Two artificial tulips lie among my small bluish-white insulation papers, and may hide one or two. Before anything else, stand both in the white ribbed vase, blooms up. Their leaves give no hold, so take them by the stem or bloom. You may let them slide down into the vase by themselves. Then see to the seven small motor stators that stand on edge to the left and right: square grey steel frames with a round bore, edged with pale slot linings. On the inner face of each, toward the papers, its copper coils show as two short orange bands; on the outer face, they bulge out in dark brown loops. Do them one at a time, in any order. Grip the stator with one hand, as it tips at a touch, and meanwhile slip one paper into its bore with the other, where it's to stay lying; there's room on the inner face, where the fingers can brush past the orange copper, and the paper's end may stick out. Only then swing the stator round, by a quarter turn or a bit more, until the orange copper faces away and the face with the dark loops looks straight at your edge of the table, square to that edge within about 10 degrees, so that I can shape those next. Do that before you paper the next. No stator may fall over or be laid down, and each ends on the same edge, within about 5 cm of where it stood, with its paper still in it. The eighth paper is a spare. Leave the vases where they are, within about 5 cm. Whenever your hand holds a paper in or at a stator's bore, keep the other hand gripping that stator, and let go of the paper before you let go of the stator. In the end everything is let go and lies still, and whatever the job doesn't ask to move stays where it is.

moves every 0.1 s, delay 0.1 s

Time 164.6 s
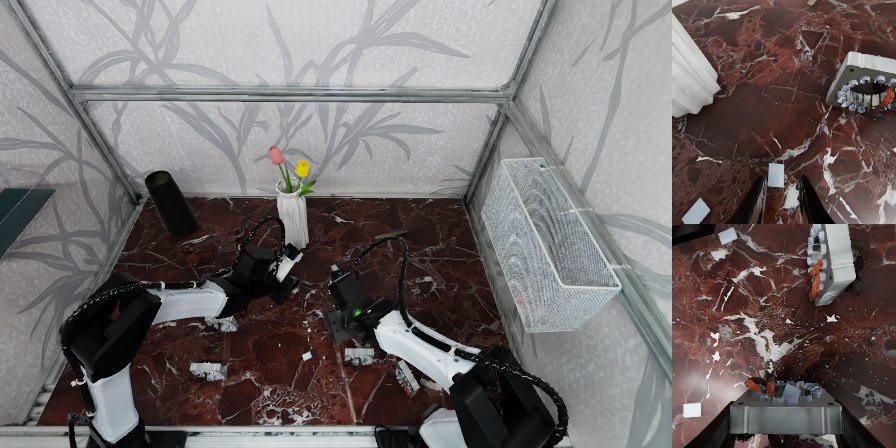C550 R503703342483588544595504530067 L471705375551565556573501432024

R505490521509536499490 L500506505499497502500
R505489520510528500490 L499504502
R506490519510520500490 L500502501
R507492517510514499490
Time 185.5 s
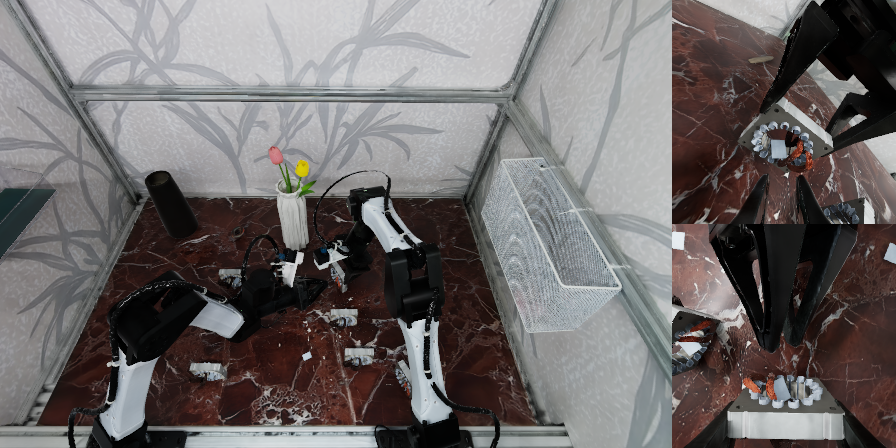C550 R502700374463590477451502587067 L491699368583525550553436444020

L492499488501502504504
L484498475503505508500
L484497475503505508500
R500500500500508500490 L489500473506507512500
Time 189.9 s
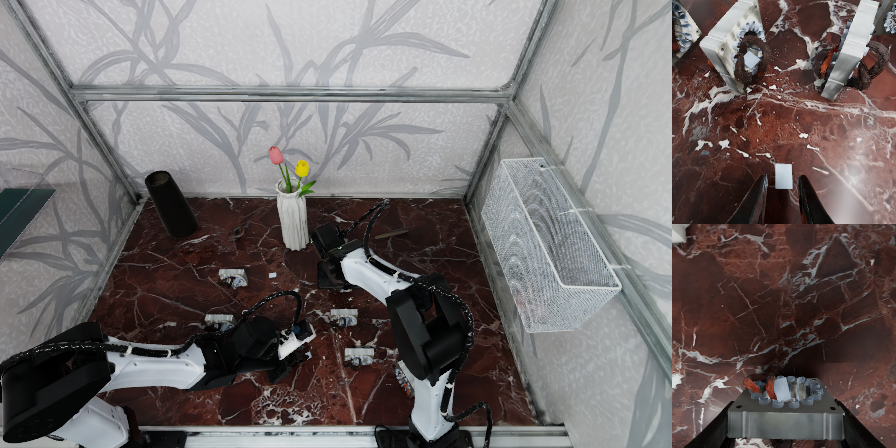C550 R500703372500592540600501499067 L481707325567567533542502409024

R497507507504500501490
R498508506504500501490
R498508504503500501490
R499508503503500500490
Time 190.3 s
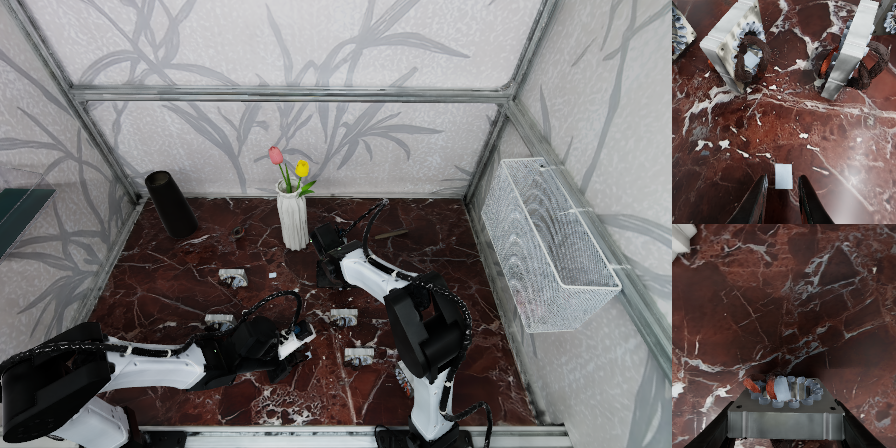C550 R500704373499591541600501499067 L481707325567567533542502409024

R499507503503500500490
R499506503503499500490
R499505502503499500490
R499504502
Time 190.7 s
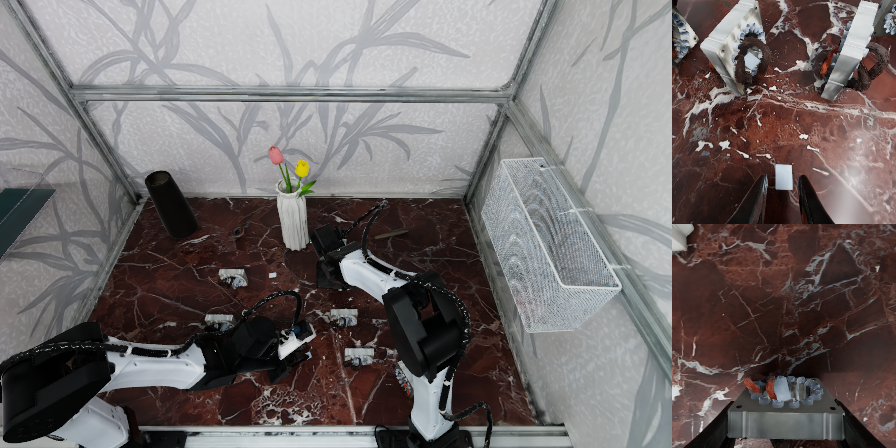C550 R500705373499591541600501499067 L481707325567567533542502409024

R500504502
R500503502
R500503502
R500503502
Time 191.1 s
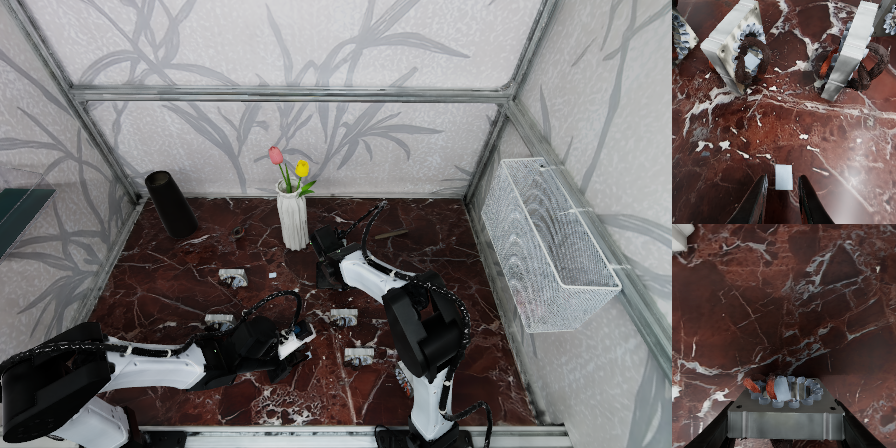C550 R500706373500591542600501499067 L481707325567567533542502409024

R500503502
R500503503
R500503503
R500503503
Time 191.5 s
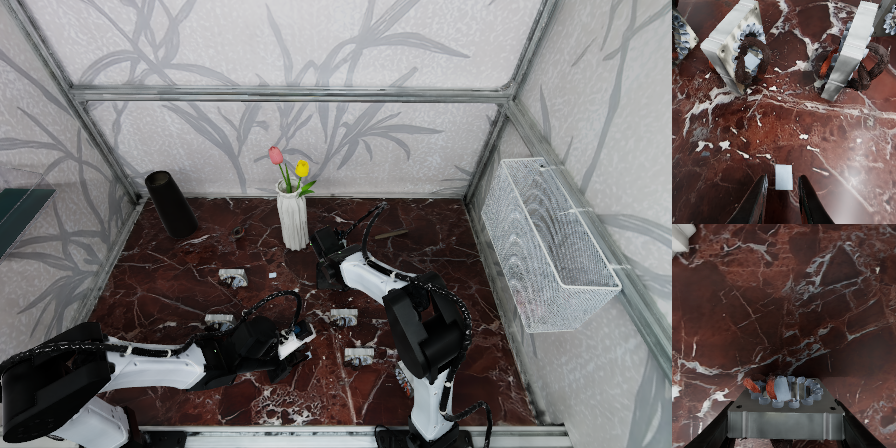C550 R500706373499590543600501500067 L481707325567567533542502409024

R500503503
R500503502
R500502501500500500521
R499501499500500500521
R500489498499500500515
R502479493496500499500
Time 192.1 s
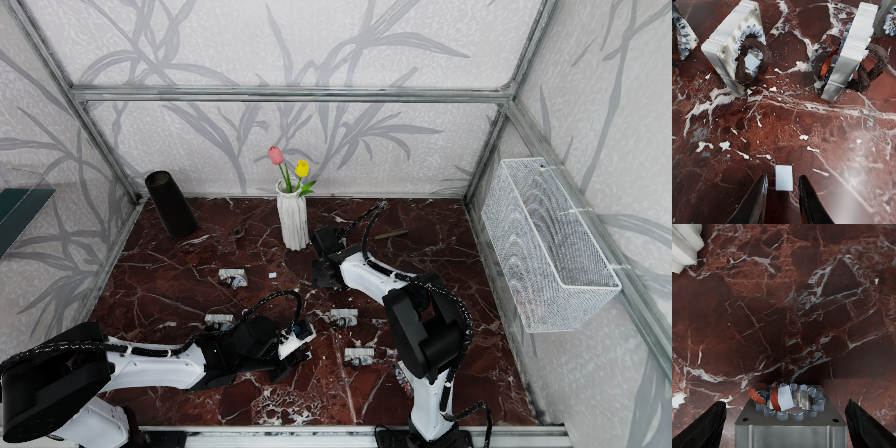C550 R499705375498589546600502499086 L481707325567567533542502409024

R504468490495499498500
R504457489496499499500
R513464475493496498500
R523475461490493497500
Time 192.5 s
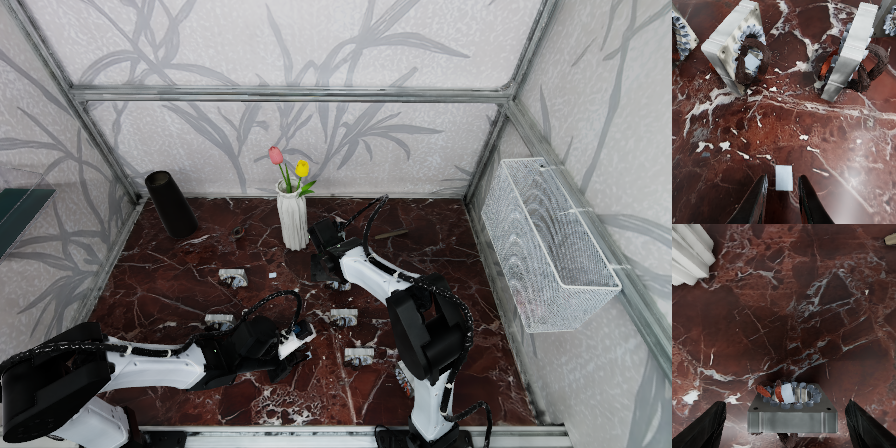C550 R499697375498588547600502500086 L481707325567567533542502409024

R529488451486491496500
R531499444483489495500
R533505443482489495500
R532506442482488496500
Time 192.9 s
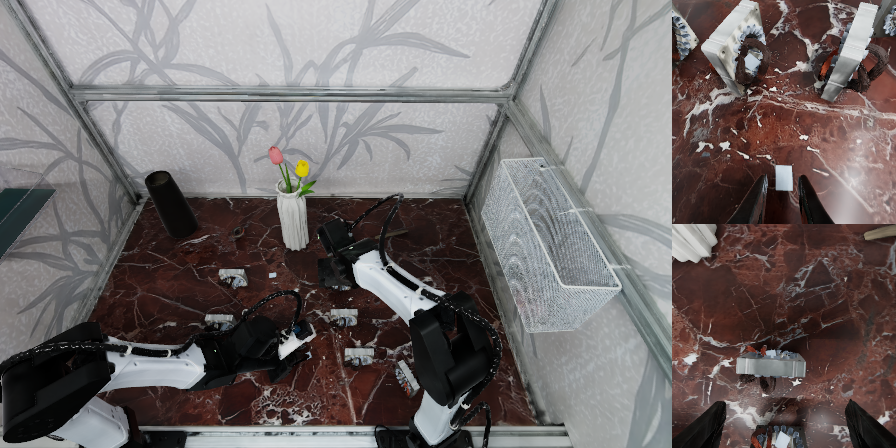C550 R506693364498591541600499508086 L481707325567567533542502409024

R531504442482488497500
R530502443482488497500
R529502443482488497500
R529503441481488497500
